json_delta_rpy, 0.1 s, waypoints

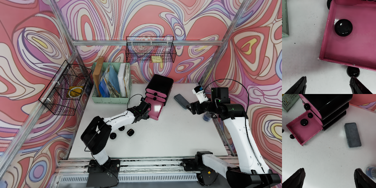R 276 -259 292, 63 26 -73, 38 -93 0, 73. L 345 64 99, 61 -10 -79, -24 -97 -7, 65. Camera -127 67 881, 64 -1 -77, -1 -100 0

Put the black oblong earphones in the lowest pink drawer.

{"right": {"position": {"x": -0.1, "y": 0.6, "z": 0.8}, "rotation": {"roll": 0.0, "pitch": 0.3, "yaw": 0.3}, "grip": 0.77}, "left": {"position": {"x": -52.3, "y": 28.3, "z": -1.2}, "rotation": {"roll": -2.0, "pitch": 3.6, "yaw": -16.0}, "grip": 0.72}}
